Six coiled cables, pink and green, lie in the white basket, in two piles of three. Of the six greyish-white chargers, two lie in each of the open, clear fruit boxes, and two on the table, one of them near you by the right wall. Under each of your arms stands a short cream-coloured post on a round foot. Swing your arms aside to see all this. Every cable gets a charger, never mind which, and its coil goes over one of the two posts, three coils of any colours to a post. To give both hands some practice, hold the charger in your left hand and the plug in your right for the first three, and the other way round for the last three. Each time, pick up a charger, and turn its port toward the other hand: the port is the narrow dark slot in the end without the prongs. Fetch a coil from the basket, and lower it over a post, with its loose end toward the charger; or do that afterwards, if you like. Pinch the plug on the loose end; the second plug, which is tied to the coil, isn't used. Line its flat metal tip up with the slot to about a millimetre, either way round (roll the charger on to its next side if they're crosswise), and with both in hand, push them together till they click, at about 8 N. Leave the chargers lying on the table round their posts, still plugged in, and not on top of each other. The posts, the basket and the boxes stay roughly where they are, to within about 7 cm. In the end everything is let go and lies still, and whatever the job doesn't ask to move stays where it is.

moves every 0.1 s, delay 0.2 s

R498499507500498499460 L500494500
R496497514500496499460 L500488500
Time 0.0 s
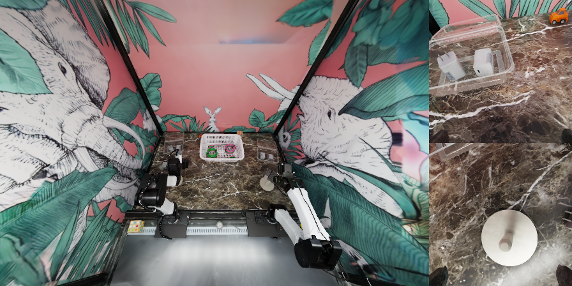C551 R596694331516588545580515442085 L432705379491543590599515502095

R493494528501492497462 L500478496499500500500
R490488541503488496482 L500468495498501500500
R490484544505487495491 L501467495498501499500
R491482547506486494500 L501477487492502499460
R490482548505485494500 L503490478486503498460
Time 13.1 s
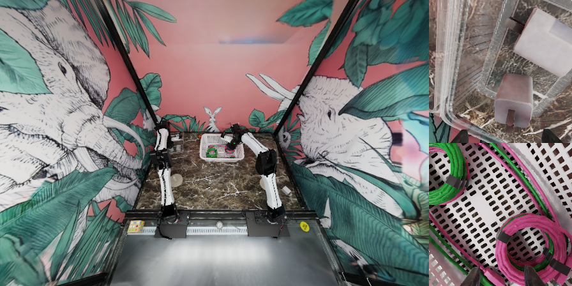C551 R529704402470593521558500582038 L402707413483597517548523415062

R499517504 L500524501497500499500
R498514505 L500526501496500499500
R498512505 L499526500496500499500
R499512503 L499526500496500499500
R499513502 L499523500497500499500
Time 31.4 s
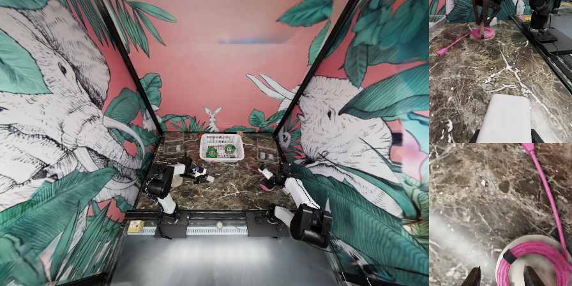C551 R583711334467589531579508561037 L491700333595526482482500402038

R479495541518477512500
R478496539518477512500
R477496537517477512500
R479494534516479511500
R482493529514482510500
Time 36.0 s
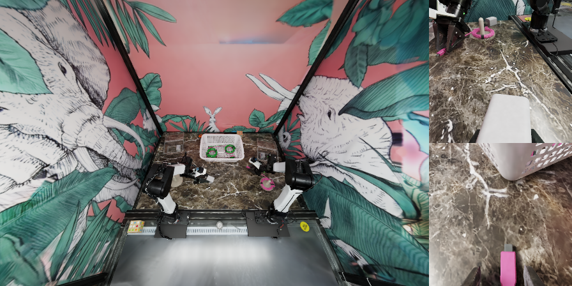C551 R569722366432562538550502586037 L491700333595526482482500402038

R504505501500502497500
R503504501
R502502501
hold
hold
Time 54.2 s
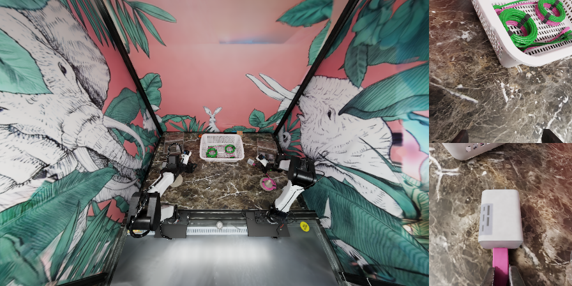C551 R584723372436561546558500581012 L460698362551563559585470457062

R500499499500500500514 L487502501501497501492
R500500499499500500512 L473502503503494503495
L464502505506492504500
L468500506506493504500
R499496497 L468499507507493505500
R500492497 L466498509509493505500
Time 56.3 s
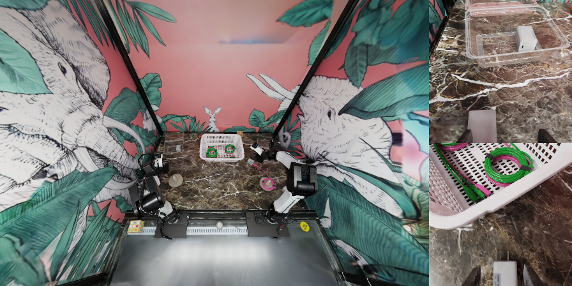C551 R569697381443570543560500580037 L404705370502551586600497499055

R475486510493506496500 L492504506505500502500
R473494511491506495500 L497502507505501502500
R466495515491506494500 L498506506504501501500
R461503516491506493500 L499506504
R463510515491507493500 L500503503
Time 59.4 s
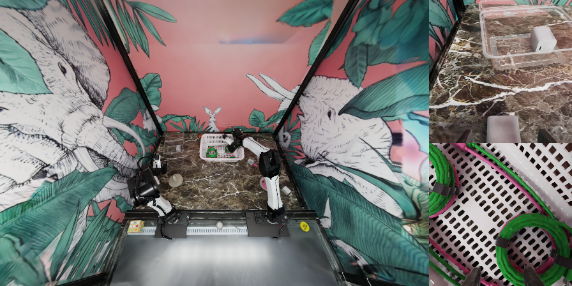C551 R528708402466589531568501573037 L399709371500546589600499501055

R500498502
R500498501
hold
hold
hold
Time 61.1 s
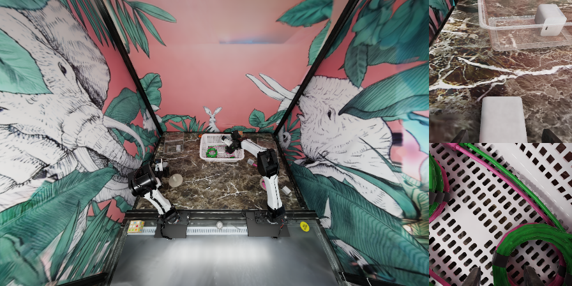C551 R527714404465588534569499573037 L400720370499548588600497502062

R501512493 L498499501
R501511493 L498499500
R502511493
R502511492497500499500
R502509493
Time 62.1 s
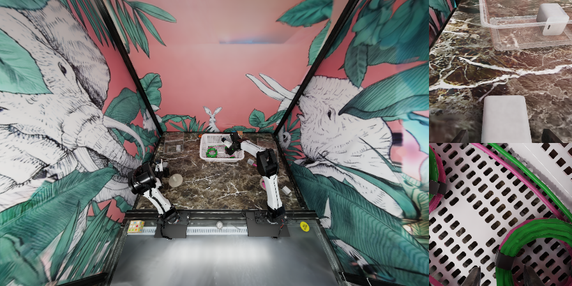C551 R527717403466589532569500573037 L399720370498546589600499503062

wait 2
R500500500500500500471 L500501500499499500460
R500500499500500500471 L500501500499499500460
R500500499500500500485 L500501500499500500475
R500501499500500500495 L501501500500500500485
R500501499500500500495 L501495500500500500485
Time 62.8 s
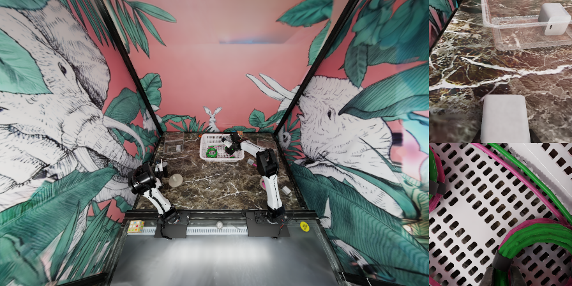C551 R527718403466589532569500573014 L399720370497546589600499503035

R500500499500500500494 L501490500499500500485
R500496498 L505480499499502499490
R500492498 L509470498499505499490
R500477498 L518464497499510499490
R501461498 L527464496498515497490
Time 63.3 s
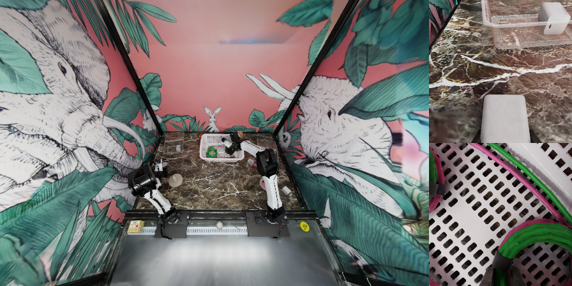C551 R527718403466588532569500573014 L399717369498548588600498504035

R502447497 L533471495497518496490
R501434499 L535477494496519495490
R502428499504500501490 L536482494496519495490
R507424494504501501490 L537484494496520495490
R511423489505502502490 L537482494497520495490
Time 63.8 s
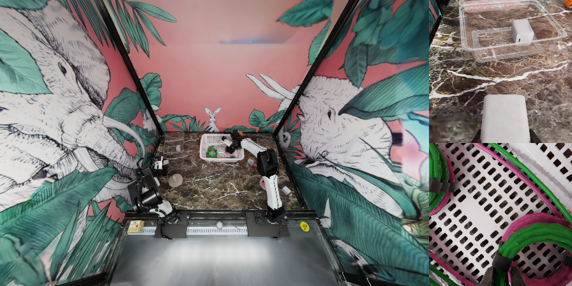C551 R528708401468590528569502573014 L408708366513552584599494488035

R514425485505503502504 L537481494498521496490
R518428483505503501500 L537481494499521496490
R521433481504504501490 L537483494500520496490
R523436480504504501490 L537483494500520495490
R519447486504504501504 L528484496501516496490
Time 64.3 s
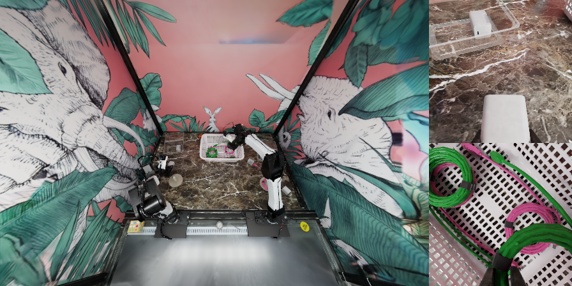C551 R531690394468590528570502572014 L420706363532557576594487470035

R521447486505504501500 L527482497502516496490
R522447484505505501490 L528482496502517496490
R525442480505505501490 L533482495502519495490
R521448485505504501504 L527482496503515496490
R522448482505504501500 L528484495502515495490
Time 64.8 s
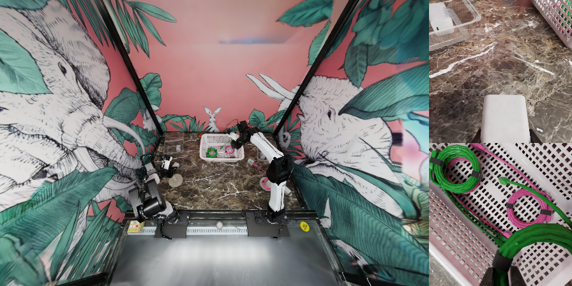C551 R536678388469590529572502569014 L428705360546558567588482456035

R523449480505505501490 L530485494501516495490
R526447476505505501490 L533483494502518494490
R531449471506506501504 L535484494501519493490
R535455466506507501500 L536486492500520492490
R535464464504507501490 L536488491499519492490
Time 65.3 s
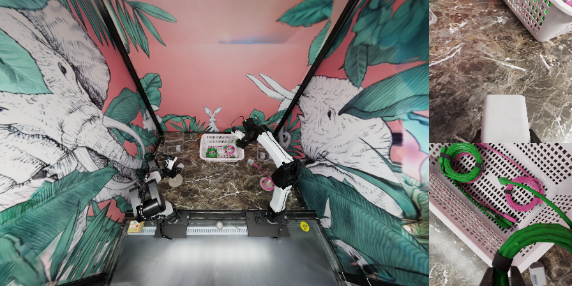C551 R543666380470590532575502566014 L437704358558559557579478443035

R535475464503507501490 L535488490499519492490
R534482465503506501504 L535487490499518492490
R535486463503506500500 L534487490499518491490
R525484475504505501490 L527486493500514492490
R524482475505504501490 L526486492500514492490
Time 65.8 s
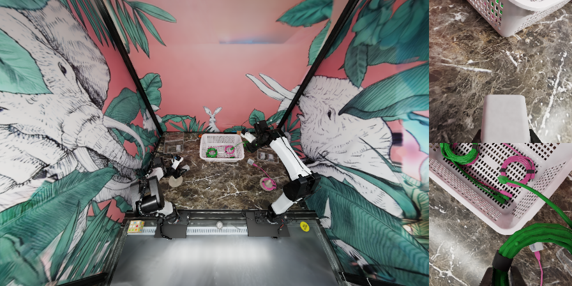C551 R556662366473590533580502559014 L448704354570559541565472430035

R526485473505504501504 L528486492499514492490
R531488466504505500500 L532486491498516491490
R524485473505503501490 L526486493499513491490
R522488473506502501490 L527486491499513490490
R523495471505502500504 L530486490498514490490
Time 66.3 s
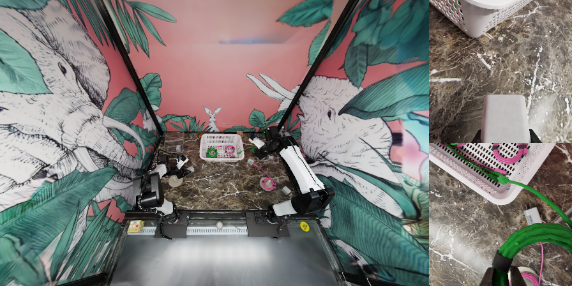C551 R564661356476590536584502553014 L455704352576558529554468422035

R525500469504503500500 L533485490498516490490
R522505473505502501490 L534485490497517490490
R519513476505501501490 L533485489497516489490
R516519480505500501504 L533485488496516489490
R514521485506500501500 L532485487495516489490
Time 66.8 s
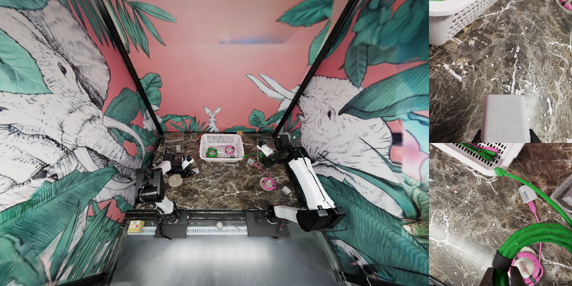C551 R574667344479591536588502548014 L465704350582556513538464415035

R512521490508500501490 L532484488495515489490
R512523491509500501490 L532484488495515489490
R508511497509499501504 L524484489496511490490
R508511498509499501500 L524484489495511490490
R509514499509499501490 L525484489495511490490
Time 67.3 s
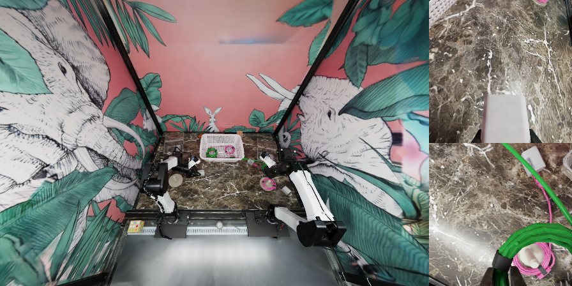C551 R579682335480592534590503544014 L475705346585552494520458411035

R511523493508499500490 L529484488494513489490
R508514496508498500504 L524484489494510490490
R507509499509498500500 L520483489494508491490
R507506501509498500490 L518483490494507491490
R508509499508499500490 L519483491494507491490
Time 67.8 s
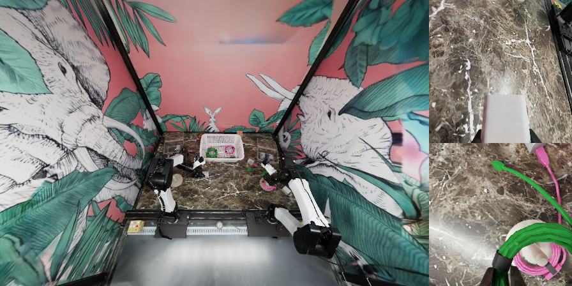C551 R583694330480591536591503542014 L482705344585549480506455411035

R507507499507498500504 L519484491494507491490
R505503501508498500500 L516484492494506492490
R503499503508498500490 L513484493494504492490
R503498503507498500490 L511484493494503492490
R503497503507498500504 L511484493494503492490
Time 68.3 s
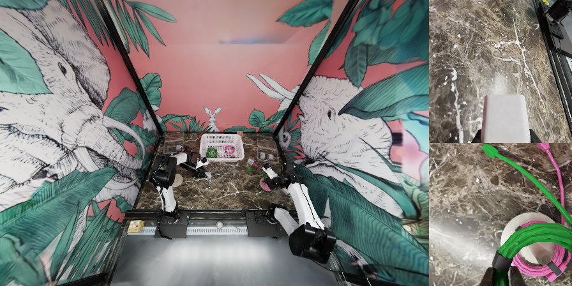C551 R586700328481591537591502541014 L487705342584547473497454411035

R503498502506498500500 L511484493494503493490
R503498501506498500490 L512484494495503493490
R503497501506498500490 L511484494494502493490
R502496502506498500504 L510484494494502493490
R500493504506498500500 L508484495494501493490
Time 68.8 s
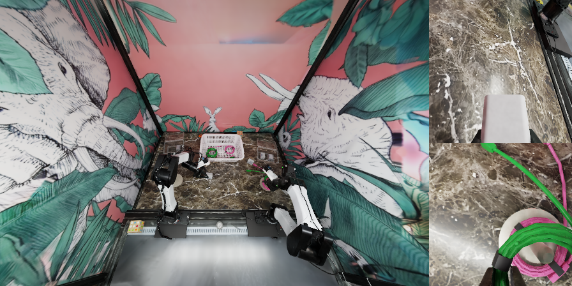C551 R587703326481591538591502540014 L488705341583546469493453412035

R499492505506498500490 L507484495494500493490
R500491505506498500490 L506484495495500494490
R499491505506498500504 L506484496495499494490
R499492505505498500500 L506485496495499494490
R500493504504499500490 L506486496495500495490
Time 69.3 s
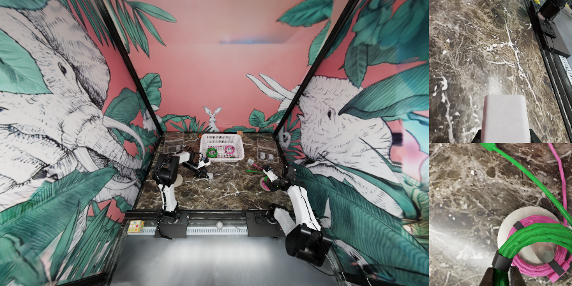C551 R588703326481590539591501541014 L489704341583545468492452412035

R500495503503499500490 L504489497496500496490
R501496503502500500504 L502493498497500497490
R500496502 L500498498
R501497502501500500490
R501497502
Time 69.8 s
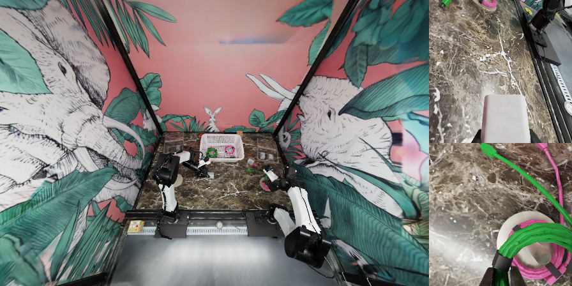C551 R587702327480589542591500542014 L491700340586539466489449415035

R501498502501500500504 L499502500
R501498502 L499502501
R500498501501500500490
R500498501
R500498501500500500504
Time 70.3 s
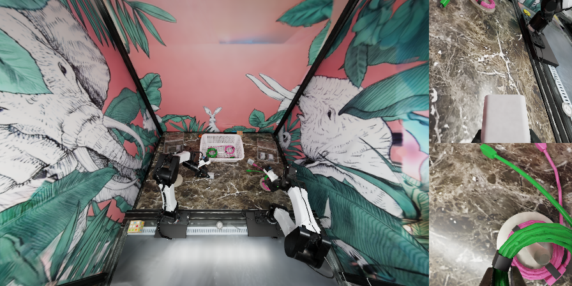C551 R587701327480589542591500542014 L491700340586538466489448415035

hold
R500500500500500500490
hold
R500502499499500500504
R500502499
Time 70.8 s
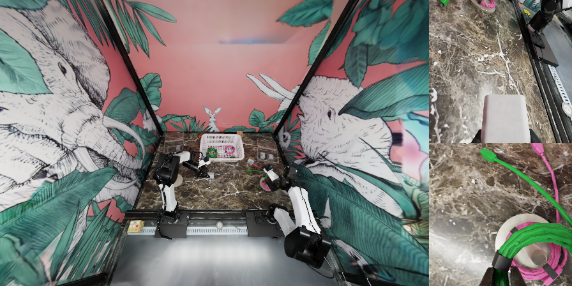C551 R588701328480588543591500542014 L491700340586538466489448415035

R500505500499500500490
R500507501
R500517503500500500504
R499526503
R499526501498501500490
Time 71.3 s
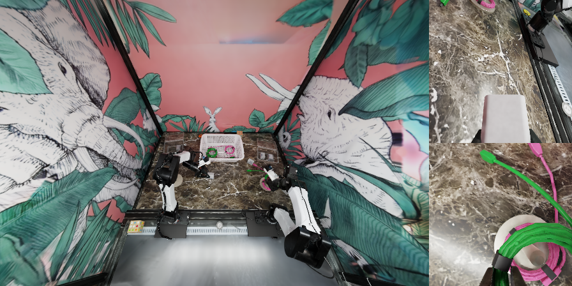C551 R588702329481588544591498542014 L491700340586538466489448415035

R499524501
R500520502500501499504
R501522500
R500521499499501500490
R500518499
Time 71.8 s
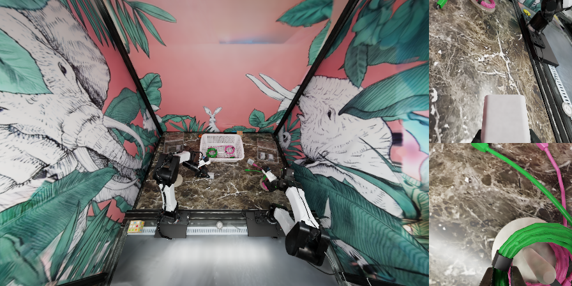C551 R588709329481588544591499542014 L491700340586538466489449415035

R500515499499501500504
R500514498
R500514498499501500490
R500516497
R499515497498501500504
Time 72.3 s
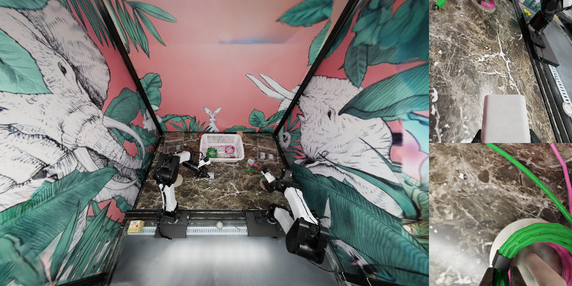C551 R588713330481587545591498542014 L491700340586539466489449415035

R499512496
R499509497498501500490
R499508496
R499508495497501500504
R499508494
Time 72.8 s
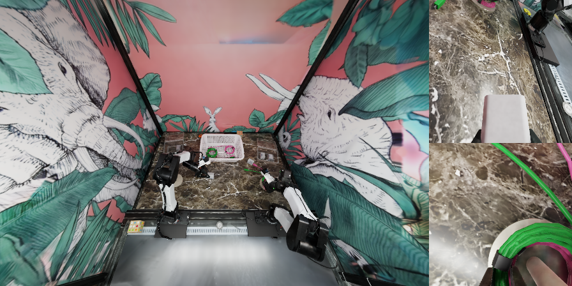C551 R588715330481588544591499542014 L491701340586539466489449415035

R499508494497501500490
R499507495
R500505497498500500504
R501502498
R501501499500500499490
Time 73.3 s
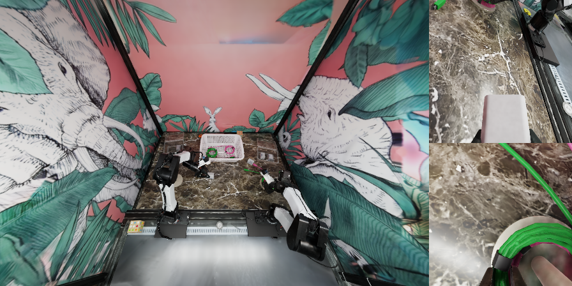C551 R588717329480588542591500542014 L491701340586539466489449415035

hold
R501500500500500499504
hold
R500498501501500500514
R500498501501500500512
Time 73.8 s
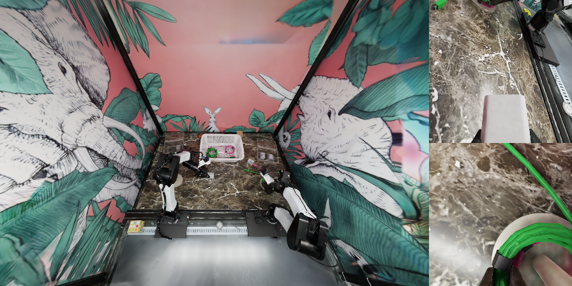C551 R588717328481589542591500542016 L491701340586539466489449415035

R500498501501500500508
hold
R499494499
R499488499
R498477501500499501500
R497467504500497501500
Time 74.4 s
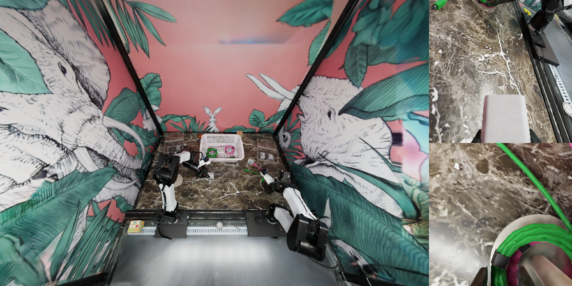C551 R588716329481588543591499542025 L491701340586539466489449415035

R490471510501492503512
R482481513501487505512
R474496517501481508507
R470504523503477509500
R469505532507475509500
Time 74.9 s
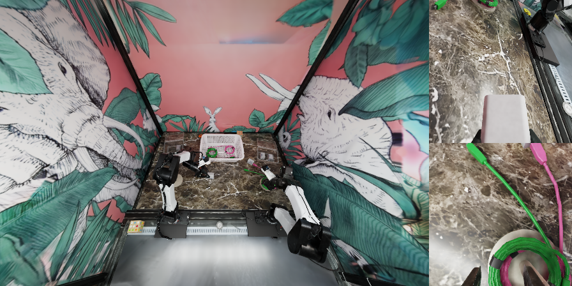C551 R584709334474587542585501552037 L491701340586539466489449415035

R469502538512474509500
R469497543515474510500
R469497545515473510500
R468498543515473511500
R468499540514473511500
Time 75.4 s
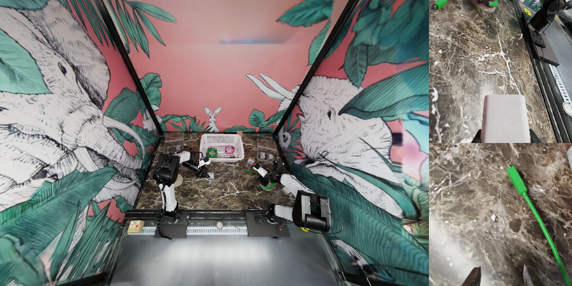C551 R575714344455582534568507573037 L491701340586539466489449415035

R476496528512480509500
R478497524510482508500
R480499520509484508500
R480503519507485507500
R485507513505488506500
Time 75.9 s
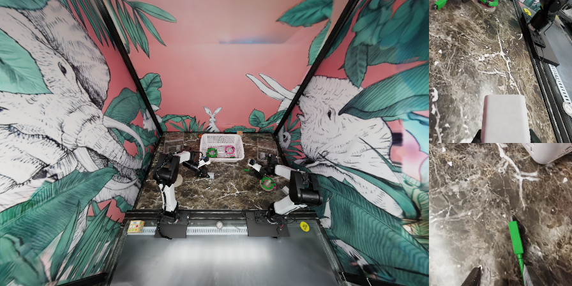C551 R566717356440574529546502589037 L491701340586539466489449415035

R488506508504491505500
R491506506503493505500
R492505505502495504500
R493504505502495504500
R493504504502496504500
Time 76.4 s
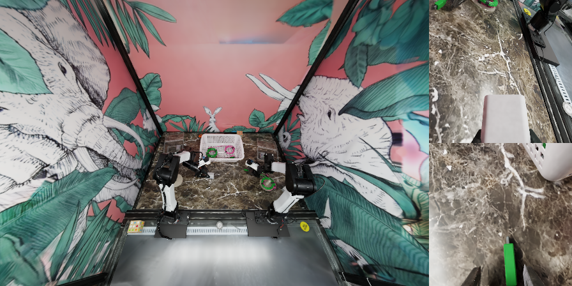C551 R564721359436572527539501592037 L491701340586539466489449415035

R494506502501497504500
R495506501501497504500
R495504500500498503500
R495502498499498503500
R495501497499498503500
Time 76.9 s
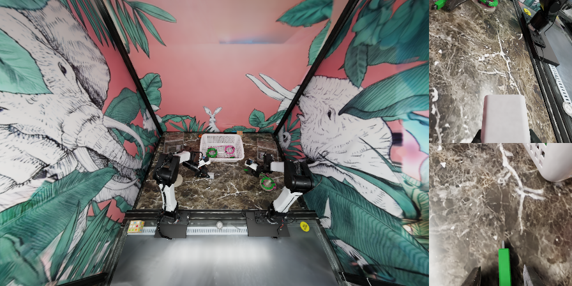C551 R563723360435571528538498593037 L491701340586539466489449415035

R495502496498498503500
R495502496498498503500
R496501496498498503500
R497500497
R498499498
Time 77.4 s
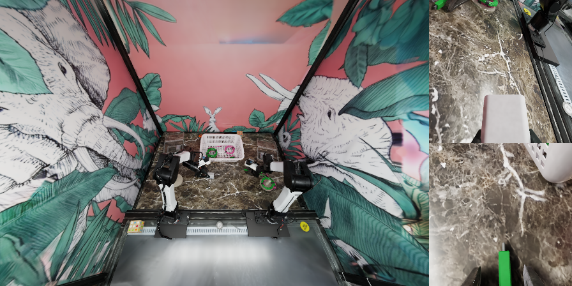C551 R563723360434570526536500593037 L491701340586539466489449415035

hold
hold
hold
hold
hold
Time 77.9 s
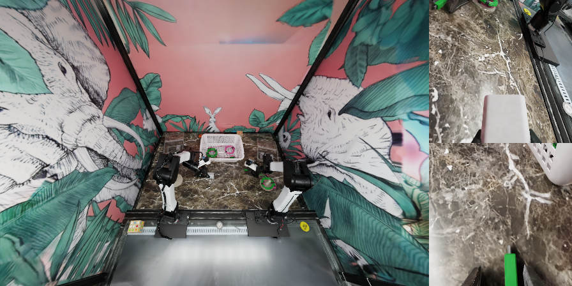C551 R562723359432569525536501593037 L491701340586539466489449415035

hold
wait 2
R503500503
R505500504501499500500
R506500504
R504500501
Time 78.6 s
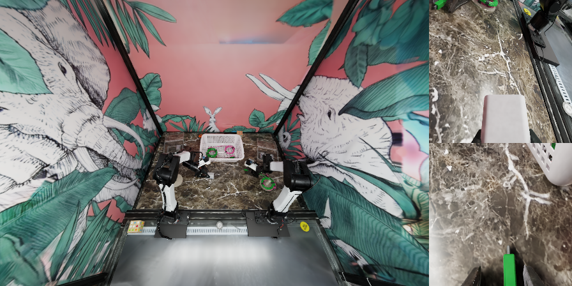C551 R562723360432569525535500594037 L491701340586539466489449415035

R504500500
R503500500
R503500500
R503500501
R503500501
